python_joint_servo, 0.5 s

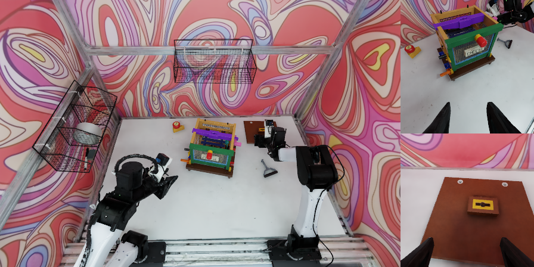R joints 1 122 65 24 -3 -1, 548 -293 53, 84 6 -53, 5 -100 -2, 81. L joints -18 38 45 -39 20 12, 215 172 257, 65 -56 -51, -64 -77 2, 41. Camera -119 63 905, 63 -1 -77, -2 -100 -1
right.servo_j([0.016, 2.126, 1.134, 0.419, -0.059, -0.011])
right.gripper.move(0.081)
left.servo_j([-0.319, 0.666, 0.779, -0.683, 0.344, 0.206])
left.gripper.move(0.041)

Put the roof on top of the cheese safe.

right.servo_j([0.000, 2.183, 1.205, 0.424, 0.017, 0.025])
right.gripper.move(0.080)
left.servo_j([-0.306, 0.669, 0.785, -0.694, 0.353, 0.215])
left.gripper.move(0.042)
